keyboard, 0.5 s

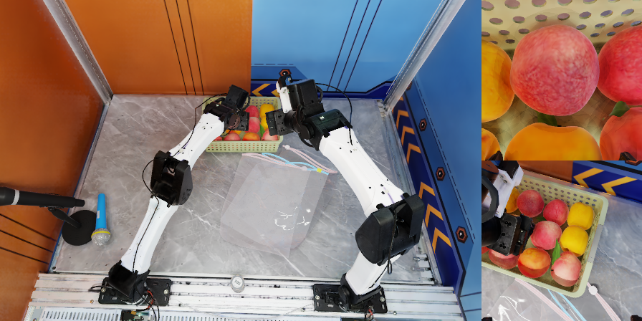R 116 676 549, -22 70 68, 95 -1 32, 84. L -32 870 684, 9 82 56, 99 -4 -10, 71. Camera 933, -1 86 51, 100 1 0

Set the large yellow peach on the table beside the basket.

R> x1 L> d1 x1
